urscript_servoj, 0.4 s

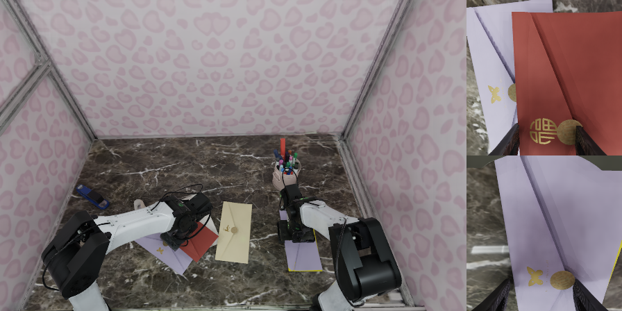R joints 11 91 45 -41 4 12, 251 -266 20, 6 -6 -100, -1 -100 6, 68. L joints -45 103 65 -52 -18 -95, 257 123 52, 22 22 -95, 77 -64 3, 56. Camera -106 -57 917, 63 -1 -78, -2 -100 0
servoj([0.1986, 1.5887, 0.7908, -0.7093, 0.0654, 0.2104]) # right
rq_move(63) # right
servoj([-0.7808, 1.7918, 1.1349, -0.9013, -0.3200, -1.6602]) # left
rq_move(99) # left

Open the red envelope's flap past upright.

servoj([0.2523, 1.4953, 0.8794, -0.7788, 0.0405, 0.3012]) # right
rq_move(61) # right
servoj([-0.6090, 1.7426, 1.2532, -0.9393, -0.2930, -1.3045]) # left
rq_move(106) # left
